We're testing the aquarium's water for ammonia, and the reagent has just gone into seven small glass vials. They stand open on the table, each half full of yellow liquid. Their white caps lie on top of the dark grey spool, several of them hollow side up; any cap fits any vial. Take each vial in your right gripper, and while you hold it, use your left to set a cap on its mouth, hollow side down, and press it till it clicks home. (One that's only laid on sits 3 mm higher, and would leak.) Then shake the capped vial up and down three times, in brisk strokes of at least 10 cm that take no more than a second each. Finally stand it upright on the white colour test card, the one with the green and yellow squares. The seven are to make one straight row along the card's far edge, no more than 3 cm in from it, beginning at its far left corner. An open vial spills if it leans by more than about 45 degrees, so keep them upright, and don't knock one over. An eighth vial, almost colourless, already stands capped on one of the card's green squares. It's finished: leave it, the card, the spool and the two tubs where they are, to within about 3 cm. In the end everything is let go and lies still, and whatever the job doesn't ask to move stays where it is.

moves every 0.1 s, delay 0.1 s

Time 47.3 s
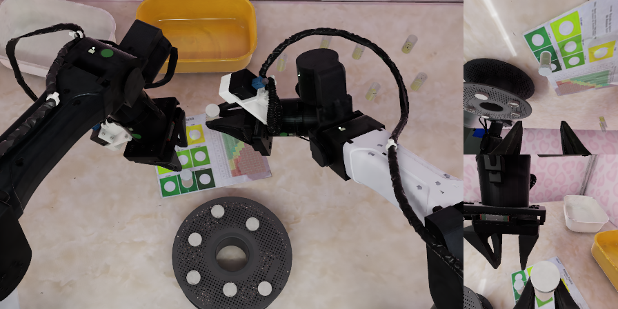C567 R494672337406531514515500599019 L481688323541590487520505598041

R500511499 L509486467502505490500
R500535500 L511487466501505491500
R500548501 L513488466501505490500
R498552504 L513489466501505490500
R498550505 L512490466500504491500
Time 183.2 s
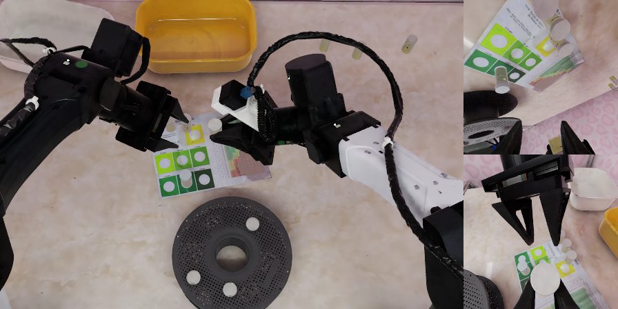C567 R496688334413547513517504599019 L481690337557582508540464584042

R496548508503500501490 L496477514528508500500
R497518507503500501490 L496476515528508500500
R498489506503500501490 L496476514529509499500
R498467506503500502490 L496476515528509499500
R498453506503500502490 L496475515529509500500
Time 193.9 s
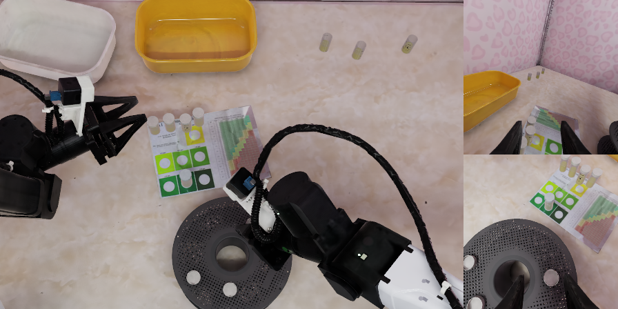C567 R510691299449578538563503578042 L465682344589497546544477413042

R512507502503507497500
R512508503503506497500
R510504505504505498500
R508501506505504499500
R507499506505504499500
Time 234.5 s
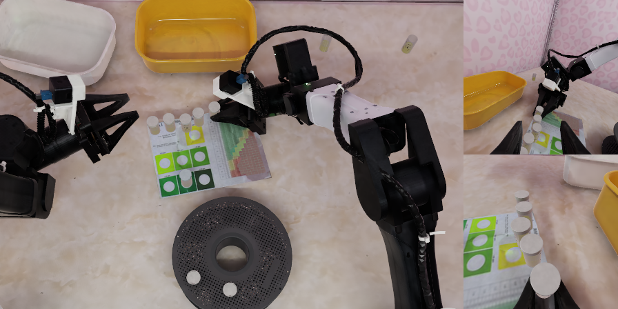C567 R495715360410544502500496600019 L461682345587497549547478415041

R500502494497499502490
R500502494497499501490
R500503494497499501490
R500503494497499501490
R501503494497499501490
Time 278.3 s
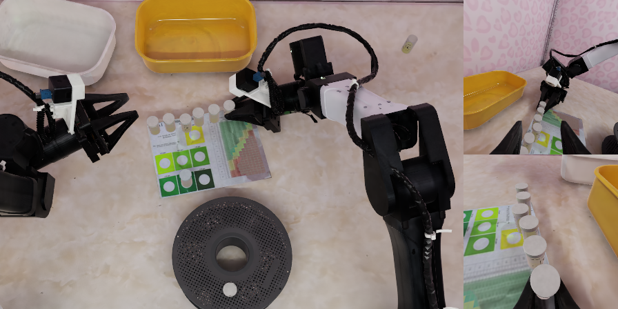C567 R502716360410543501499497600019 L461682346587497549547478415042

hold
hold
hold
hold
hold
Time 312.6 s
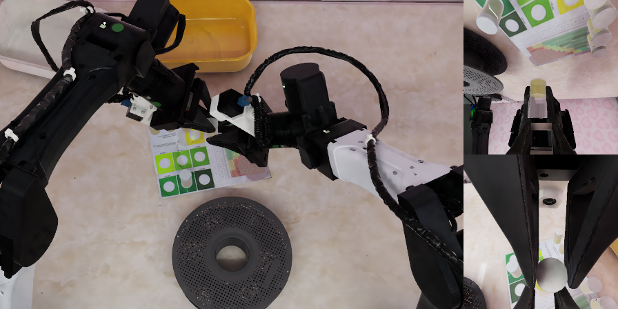C567 R494692337411543513514499599019 L496683337563577487520500598022

R500503499 L499502498
R500503499 L499502498
R501503499 L499502498
R500503499 L499502498
R500503499 L499502498
R501503499 L499502498
R501503499 L499502498
R501502500 L499502498
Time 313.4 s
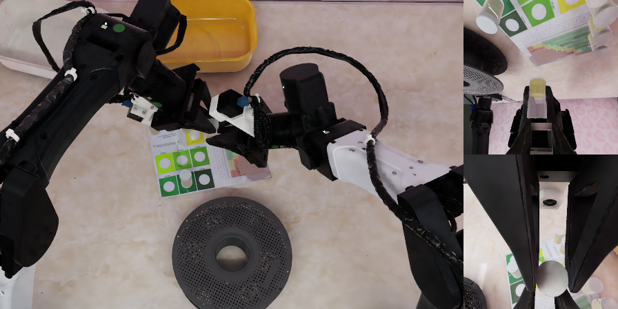C567 R494692337411543513514500599019 L496683337563577487520500598022

L499502498
L500502498
L500502498
R501501502 L500502498
R503501503 L500501498
R503501503 L501501498
R503501503
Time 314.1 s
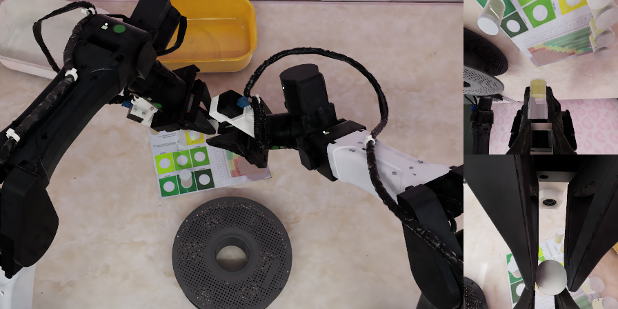C567 R494692336411543513514500599019 L496683337563577487520500598022

R503501503
R503501503
R502500503
R502500502
R501498502
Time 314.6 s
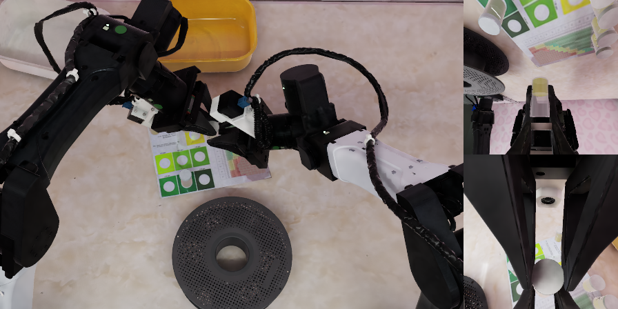C567 R495693337411544513515501599019 L496684337562577486521501598022

R500497501
R499497501
hold
hold
hold
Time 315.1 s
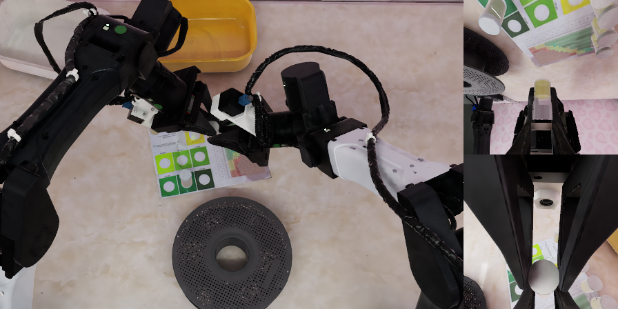C567 R495692337411544513514500599019 L496684337562577486521501598022

hold
R500501499 L500501501
R499501499 L499503502499500500490
R499499499 L499505502
R499499499501501500490 L499507502498500501490
R499496499 L499508502
R499494500 L499509502
R499492501503501501490 L498508501498500501490
R499488502504500502490 L498510501498500502490
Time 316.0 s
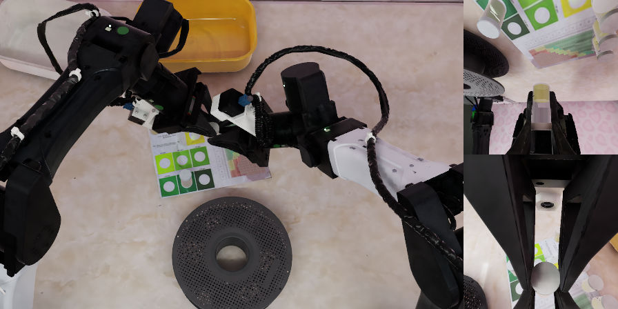C567 R495693337411544512514501599019 L496685337562577485521502598022

R498487502505500502490 L497510501497500502490
R497484503505500503490 L496512500497500503490
R496481503506499504490 L496513500497499504490
R496479504507499504490 L495513501497499504490
R495477504508499505490 L494515501497499505490
R494474504509499506490 L493517500497500505490
R494473505509499506490 L493518500497499505490
R494470505510498507490 L492518500497499506490
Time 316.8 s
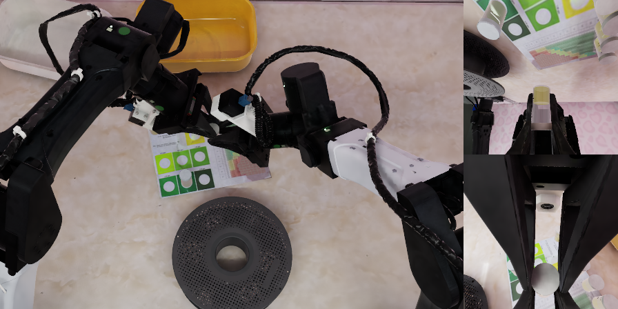C567 R495693337411544512514501599019 L496686337562577485521503598022

R494467506511498507490 L492520500496499507490
R493466506512498507490 L491521500496499507490
R493463506512497508490 L491522499496499508490
R492460506513497509490 L490524499496499508490
R492459507514497509490 L490525499495499508490
R491456506515497510490 L489526498495499509490
R491454507515496510490 L488528498495499509490
R491453507516496511490 L488529498495499510490
R490450507517496511490 L487531498494499510490
R489447507518495512490 L486533497494499511490
R489446507518495512490 L486533497494499511490
R489443508519495513490 L485535497494499512490
R488440508520495514490 L484537497493499513490
R488439508520495514490 L484538497493499513490
R500500500500500500490 L500500500500500500490
hold
R499498500
R498497500 L499502501
R498497500 L499502501
R499497500 L499501501500500501521
R499498500 L499501501500500501521
R499501501 L496500501500500501517
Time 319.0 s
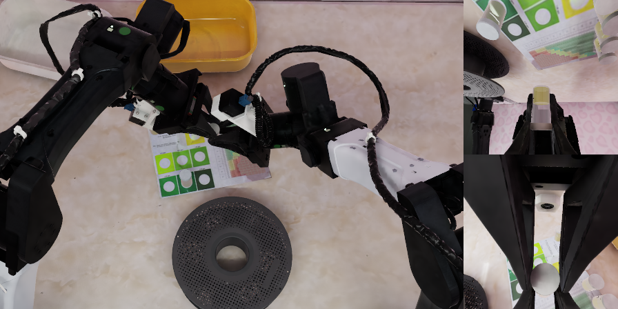C567 R495693337411544512514501599019 L496686337561578485521502598041

R499504501 L495497501
R500515501 L485497505499497499500
R500527501 L476496509500494499500
R501510499 L469496512500493499500
R502490496 L467492513501492498500
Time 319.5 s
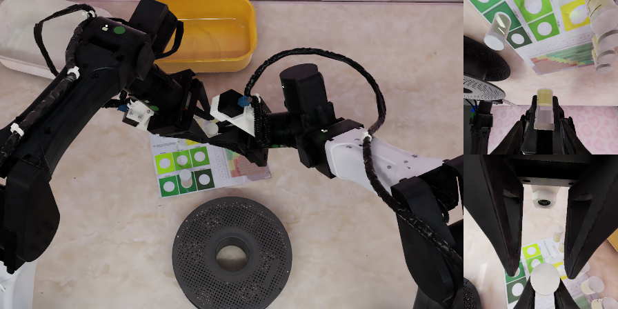C567 R494697338411544512514501599019 L489690339560579486515507599041

R502468496 L472486513504493498500
R502453496 L474484511504493497500
R502442498 L474481512505494497500
R502443497 L474480512506494497500
R503449494 L473481512505493497500
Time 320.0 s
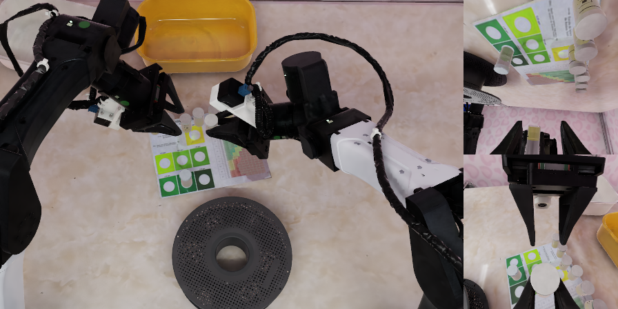C567 R494682339410542513514499599019 L478690343561579491506507600041

R504454492497500499490 L473482511505493497500
R504456491497500498490 L474482511505493498500
R504483491497500498490 L473482512505493498500
R504511491 L473481512505493498500
R504534492497500498490 L473482512505493498500
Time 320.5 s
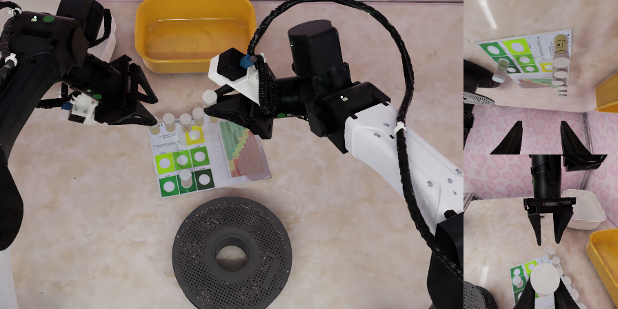C567 R494670339410542513514499599019 L467690348562579497495507600041

R503546493 L473482511505493498500
R501549498 L473482511505494498500
R500550500 L473481511505494498500
R500549501 L473481511505494498500
R500547501 L473481512505493498500
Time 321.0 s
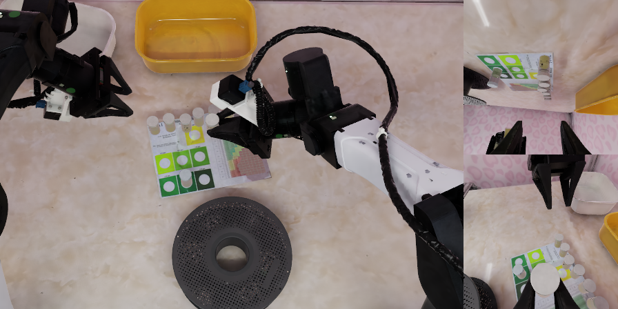C567 R495688337411545511514503599019 L456690352561579504486507599041

R500544502503501501490 L474481512505493498500
R500515501503501501490 L473481513505493498500
R500486500503501501490 L473481514505493498500
R501463500503501501490 L474482514505493498500
R501449500503501501490 L477485512503494498500
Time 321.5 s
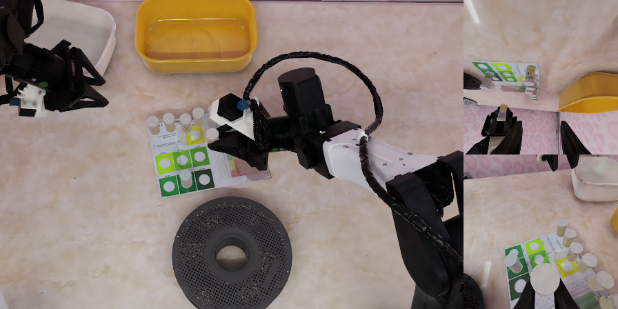C567 R495694337411544511514503599019 L444688357561579513475504597041

R501440500503501501490 L481488510502495498500
R502443497 L483490509502496498500
R504450494 L486494507501496498500
R504454492497501498490 L488496506500497498500
R504456492497501498490 L490495506501497498500
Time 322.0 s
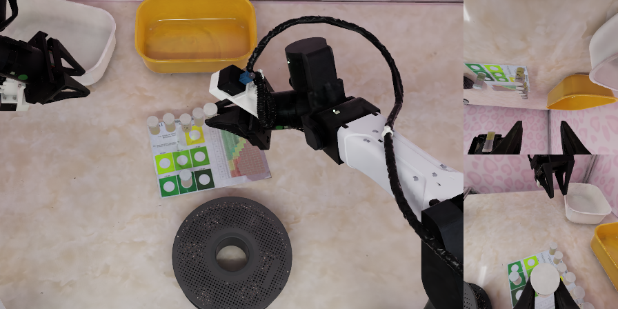C567 R494675339410542513514499599019 L438687359560579517470503595041

R504483492497501498490 L491494506501497498500
R504512492497501499490 L492494505501498498500
R503536492497501498490 L492494505501498498500
R503547494497501498490 L493494505
R501549499 L493495505501498498500
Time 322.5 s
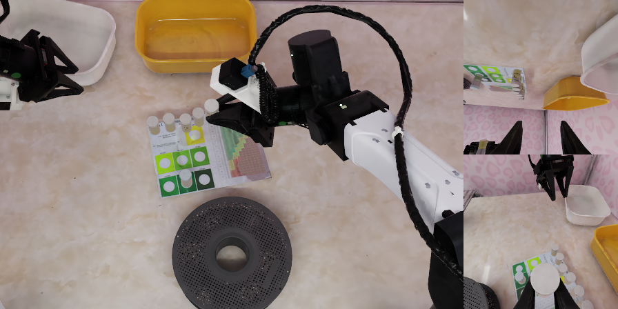C567 R495678337411543512514501599019 L435687360559579518468503595041

R500549502 L493494505
R500549501 L495494504
R500547501 L496494504
R500545502 L498494503
R500516502 L498494503
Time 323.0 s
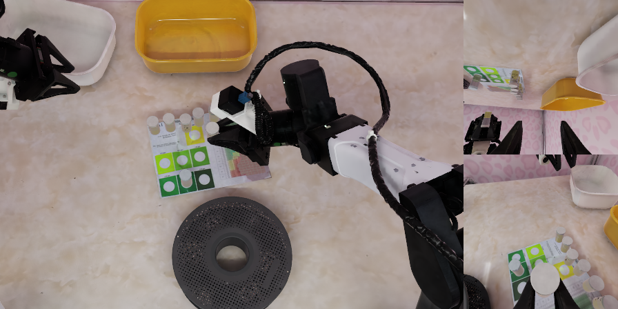C567 R495697337411544511513503599019 L434687361559579518467503594041

R501487501 L498494503
R501463500 L498495503
R502449500 L499495502
R502441500503501501490 L500496501
R502444497 L502497500
